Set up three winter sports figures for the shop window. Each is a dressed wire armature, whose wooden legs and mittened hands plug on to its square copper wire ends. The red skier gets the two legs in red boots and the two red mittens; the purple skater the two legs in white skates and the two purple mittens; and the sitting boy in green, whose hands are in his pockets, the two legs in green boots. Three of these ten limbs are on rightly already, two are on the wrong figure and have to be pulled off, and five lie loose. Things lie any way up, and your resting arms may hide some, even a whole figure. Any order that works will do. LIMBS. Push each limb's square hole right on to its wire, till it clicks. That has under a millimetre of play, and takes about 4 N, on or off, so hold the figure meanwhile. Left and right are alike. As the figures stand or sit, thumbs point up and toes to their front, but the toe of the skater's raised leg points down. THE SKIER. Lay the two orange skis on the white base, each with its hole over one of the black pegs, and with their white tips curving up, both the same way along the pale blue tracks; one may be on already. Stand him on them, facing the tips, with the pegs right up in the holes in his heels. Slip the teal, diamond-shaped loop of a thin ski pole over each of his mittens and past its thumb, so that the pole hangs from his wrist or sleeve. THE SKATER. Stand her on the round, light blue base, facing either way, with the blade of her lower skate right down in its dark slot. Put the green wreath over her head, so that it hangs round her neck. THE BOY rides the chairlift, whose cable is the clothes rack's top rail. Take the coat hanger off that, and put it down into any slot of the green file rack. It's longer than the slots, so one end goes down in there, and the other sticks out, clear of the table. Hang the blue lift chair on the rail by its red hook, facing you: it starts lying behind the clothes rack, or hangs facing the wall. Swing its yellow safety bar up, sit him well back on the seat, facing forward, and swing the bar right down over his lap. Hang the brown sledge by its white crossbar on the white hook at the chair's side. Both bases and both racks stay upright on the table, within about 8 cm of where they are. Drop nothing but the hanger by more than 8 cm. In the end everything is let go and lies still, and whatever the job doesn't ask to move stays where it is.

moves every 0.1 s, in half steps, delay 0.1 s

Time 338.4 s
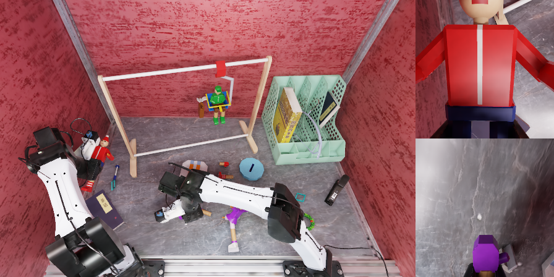C551 R486705323488599501460494591015 L405668350497588548598513484050

R508538477493488489490 L504502498
R508530477495490491490
R506532479495492491490
R510538477495492489490
R513542475493492487490
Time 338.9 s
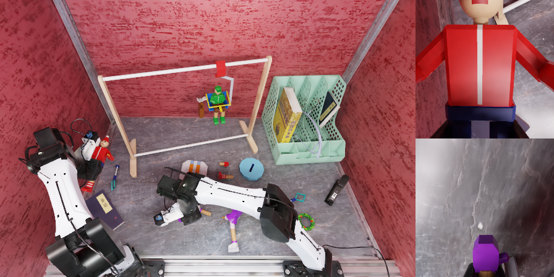C551 R485710323490599500457496590015 L406668350497588548598513484050

R515540475493492489490
R515540475493492489490
R517540476493492489490
R517536476493492487490
R519532474493492487490
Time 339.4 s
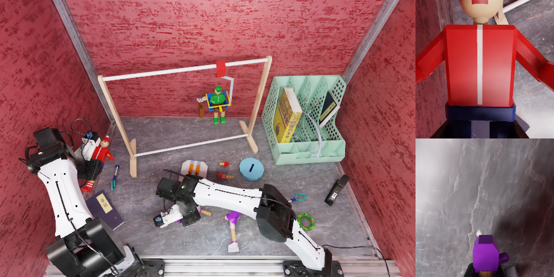C551 R484713324490599500456496590015 L406668350497588548598513484050

R519526474493494487490
R519522474493494489490
R519520474493494489490
R519520474493494489490
R518518478495494489490
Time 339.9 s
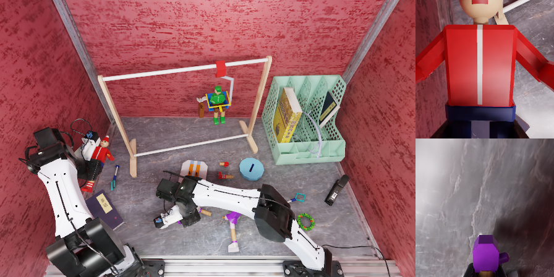C551 R485715323491600499456497590015 L406668350497588548598513484050

R516514484495496491490
R515510491497498494490
R510504497
R506500501
R502496502
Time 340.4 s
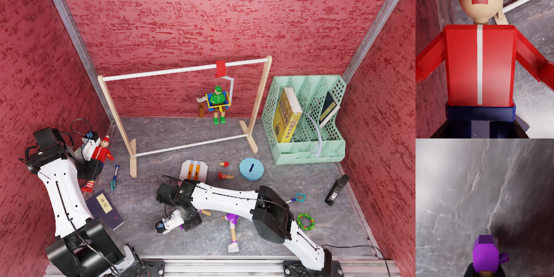C551 R487717320495600497453501588015 L406668350497588548598513484050

R500496502
R498496502
R498496502
R498496502
R498496502
R498496502
R498496502
R498496502
R498504502
R498512502
R498518504
R498522504
R494520503
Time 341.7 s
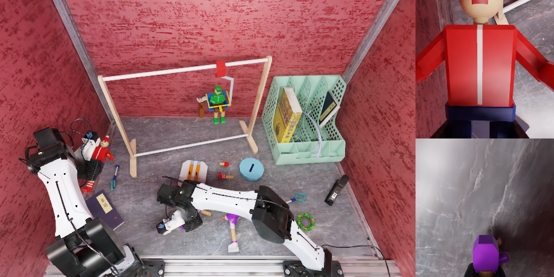C551 R487719320496600496453502588015 L406668350497588548598513484050

R494522503
R494524503502498502490
R494526503
R496524504
R496518504
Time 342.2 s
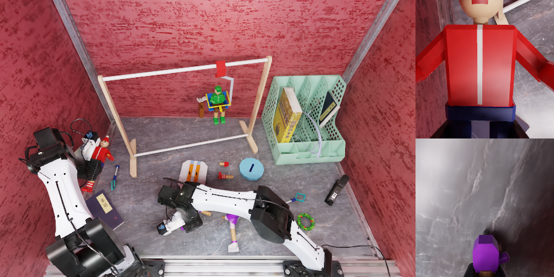C551 R487721320495600497453501588015 L406668350497588548598513484050

R496518504500498500514
R498516502500500500511
R498516502500500500510
R498516502
R498514502
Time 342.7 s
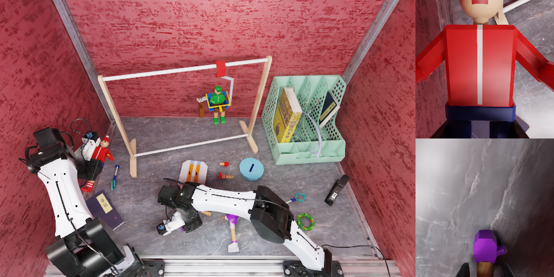C551 R487721320495600497453500588026 L406668350497588548598513484050

R500510500
R500506500
hold
hold
hold
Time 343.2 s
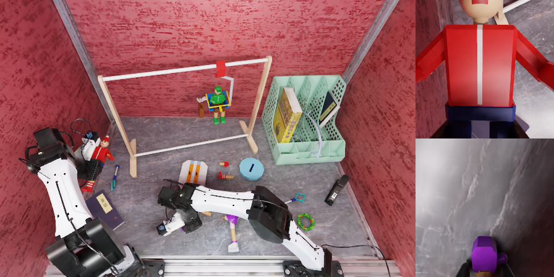C551 R487723320495600497453500588026 L406668350497588548598513484050

hold
R502476500 L519496510506494501490
R504452500 L538492520510490499490
R509420513500502504500 L567484533521482496490
R511390527497504508500 L580472544531474495490
R523390567492514515505 L583470555539466492490
R536392604490522523505 L578468564545460489490
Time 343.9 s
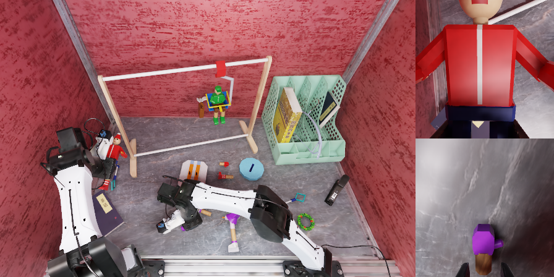C551 R487718322495600495454502589026 L420668353497584554599511488050

R549408626487526529508 L568470577552458485490
R553422628489526531506 L563468589556458486490
R552436618491520533508 L562464599560460484490
R549442610492518535506 L562456605564460484490
R551448608494516538508 L564452603568460485490
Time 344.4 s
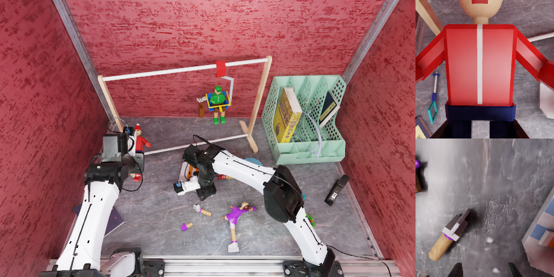C551 R499710348481598488473506596038 L441669363496570571600503503050

R557452608498516536505 L566450599570460483490
R565458607500516536507 L571454592570462483490
R568462603502516534505 L574456582570460481490
R574468600504516535509 L576458562571460479490
R576472598508516535506 L576458546571460475490
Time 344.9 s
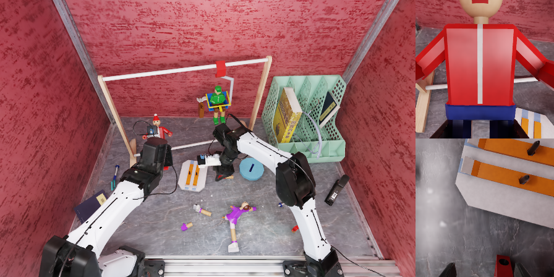C551 R516710371464592488488507599050 L462670376492547588599493513050

R579484593509516531505 L560458524565462473490
R577488590511516531500 L545456511559462470490
R545502571511512525500 L515452508547468475490
R515522550510508521500 L493454507534474479490
R493522525507502515500 L481462508524478486490
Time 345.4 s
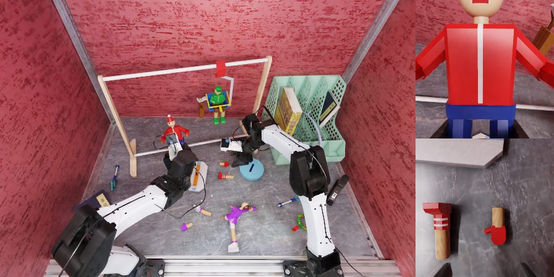C551 R534711389449586498502503600056 L477669378486524596596478519050

R481514510503498510500 L481474508517482492490
R483500506503498508500 L483484506511486495490
R485490507503498506500 L487488507508490497490
R488490503503498506500 L491494505506492499490
R490492501 L494498503504496500490
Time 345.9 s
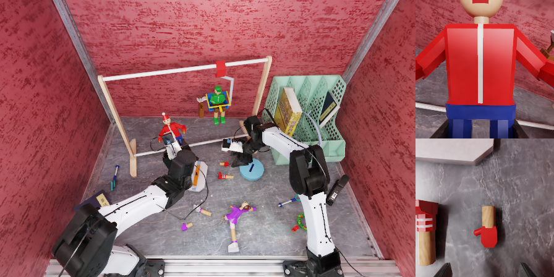C551 R534714391446584500502502600056 L476666379481517597593471524050

R490492501 L496500504
R494494499
R496496498
R496496498 L500504500
L500504500
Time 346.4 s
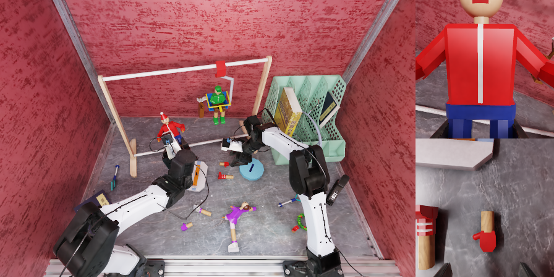C551 R532714391445583500502501600056 L475665379479515597592470525050

L500504500
L502504500
L502504498
R502496502
R502496502
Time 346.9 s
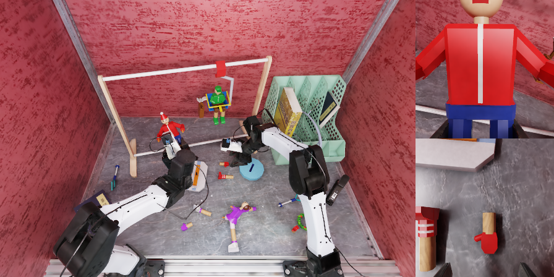C551 R532714391445583500501501600056 L475665379479515597592471525050

R502496502
R502496502
R492510501
R482522502502500498500
R482526500
R480534500
R486540503
R489542505498506496500
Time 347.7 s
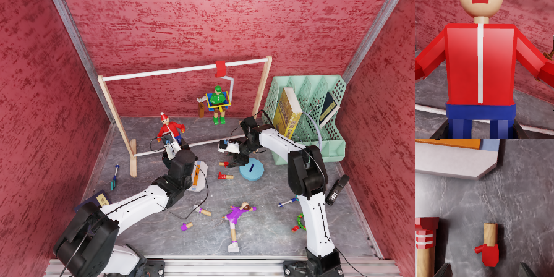C551 R529715391444583501499499600056 L475665379479516597593471525050

R494544503496506496500
R496544502495504493500
R496542504497504494500
R496542504497504494500
R493538505499504494500
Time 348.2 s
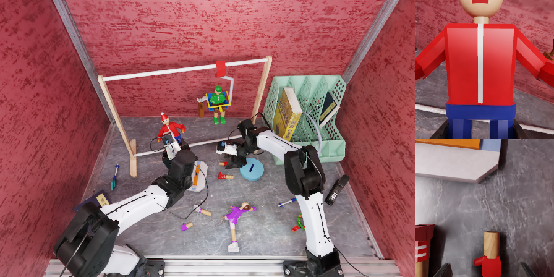C551 R527718391443582500499499600056 L475666379479516596593471525050

R495534506499504494500
R500534504497504494500
R504530504497506494500
R506528505497506494500
R506526505499504494500
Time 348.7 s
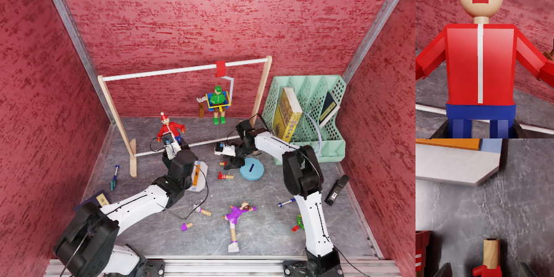C551 R525719391443582501499499600056 L475666379479516596593471525050

R506526503497504494500
R506524503496504496500
R504516500
R502504502
hold
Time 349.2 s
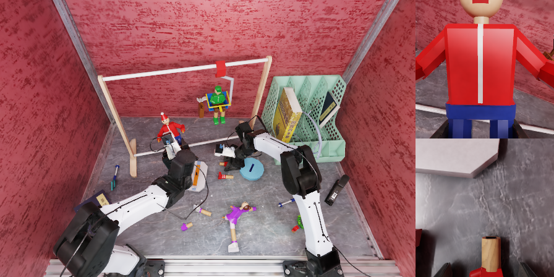C551 R526723391445584500501501600056 L475666379479516596593471525050

R500496502
R500496500
R500496500
hold
R500496500
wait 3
R500496500502500500460
R500496500500500500460
R500496500500500500461
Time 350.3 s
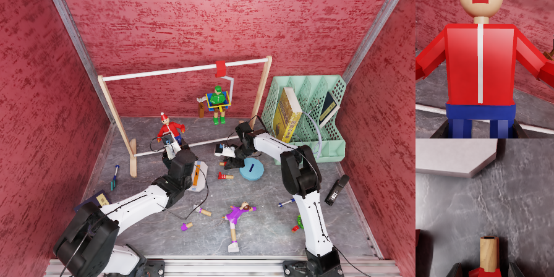C551 R526723391445584501502500600032 L475666379479516596593471525050

R500496500500500500475
R500496500500500500475
R500496500500500500475
R500496500
R500496500
R498496500
R498496502
R498496502
R498496502
R498496502
R500496502
R498496502
R498496502
R498496502
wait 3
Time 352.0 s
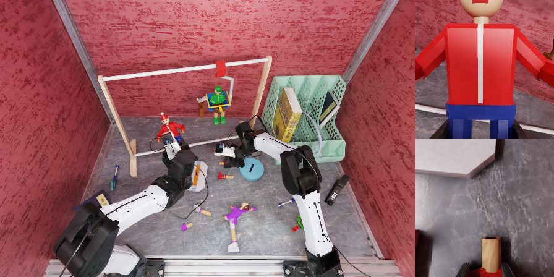C551 R526723391445584501502500600026 L475666379479516597593471525050

hold
R500472498 L497500514513494493490
R502446498 L491502527525488489490
R496418496498504504490 L493504525523488488490
R491400491495510506490 L492506519517490494490
R488396485493512507490 L491492509513492495490
R476398477487522513490 L491488507508494497490
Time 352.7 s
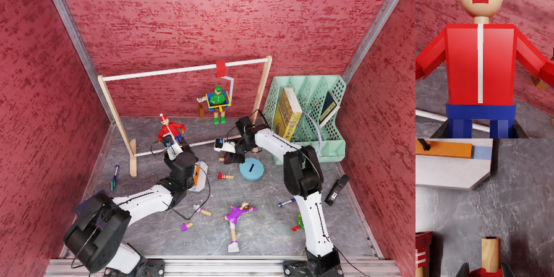C551 R525713392445583502504501600026 L475667381477509597590465525050

R467406470478528516490 L491500505504494500490
R471430471478526516490 L493506505
R469430473476530518490 L495506506
R467426472474536519490 L498508504
R465418470470542521490 L498504502
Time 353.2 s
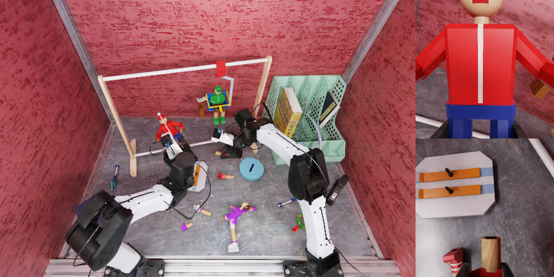C551 R520699388440580503520511597026 L474665382474506597589463526050

R463414468467544523490
R463420468467546523490
R467426470466546523490
R469432473466546523490
R468430477467546525490
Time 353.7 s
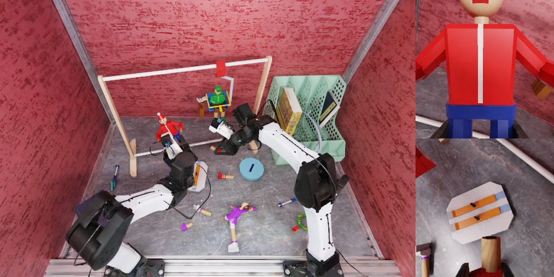C551 R514684382434575507543530585026 L474666382474506596589463526050

R470430477467546525490
R470428479467546525490
R470426481469546527490
R472428481469544527490
R472432481469544527490
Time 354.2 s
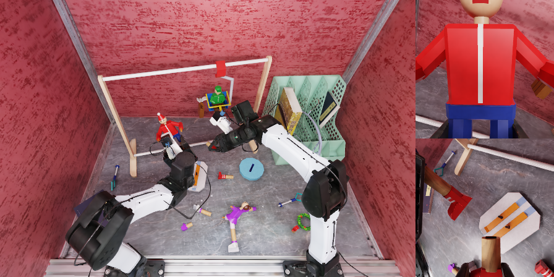C551 R508671377428568512559552562026 L474666382474506596589463526050

R474430483469544527490
R474432483469544527490
R475430485469544527490
R475430487469542529490
R475430487469540531490
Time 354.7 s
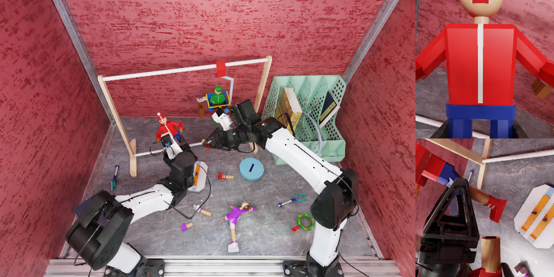C551 R503659370422561516563571533026 L474666382474506596589463526050

R473432487469540531490
R471432487466538533490
R467430487466536533490
R465430488466534535490
R454444501471528531490
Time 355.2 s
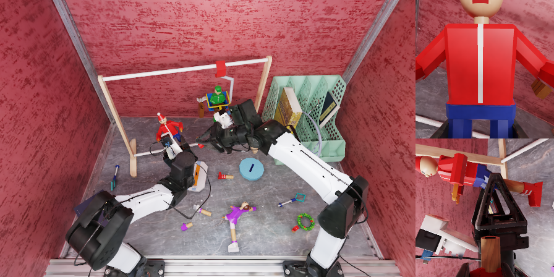C551 R497648364417552519554584501026 L474666382474506596589463526050

R446454513477524528490
R445462523483520524490
R457476530492516519490
R462504538497512512490
R468518541501508506490
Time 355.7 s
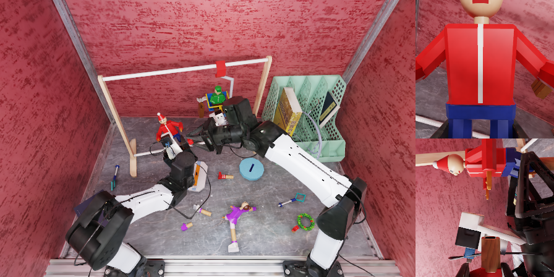C551 R489640361413544521541589482026 L474666382474506596589463526050

R467518543506506505490
R468512539508504503490
R470506535510504505490
R473504531510504505490
R473508531510504503490
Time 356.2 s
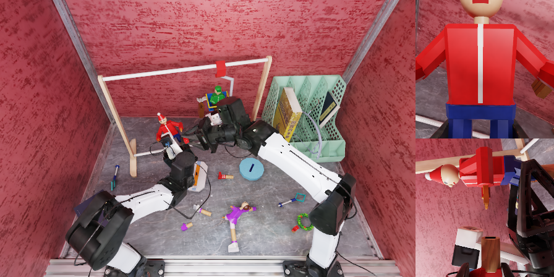C551 R486643364413545521541589479026 L474666382474506596589463526050

R472510533510504503490
R477508532510504503490
R483508526508504503490
R485504525508504503490
R485502525510504503490
